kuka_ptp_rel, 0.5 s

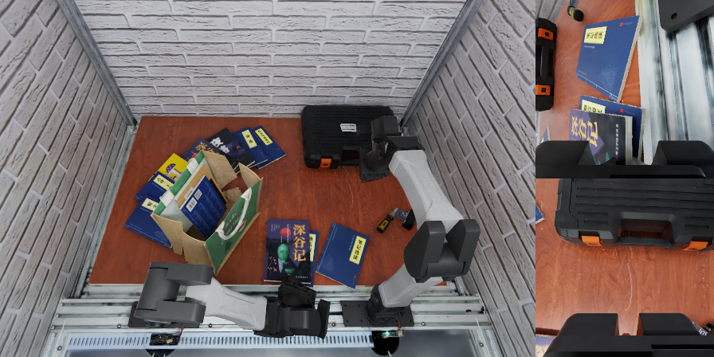R joints 3 95 87 -56 0 1, 359 -287 167, 42 2 -91, 4 -100 0, 0. L joints -96 106 51 0 -42 23, 89 -61 31, 62 -48 -62, -68 5 -73, 18. Camera -118 25 928, 54 -1 -84, -1 -100 1

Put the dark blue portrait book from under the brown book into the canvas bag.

R: PTP_REL {A1 0.01, A2 0.08, A3 0.11, A4 -0.04, A5 0.16, A6 0.14}
L: PTP_REL {A1 -0.84, A2 -2.32, A3 0.99, A4 -3.05, A5 -5.13, A6 2.53}
L: GRIP(0.0)
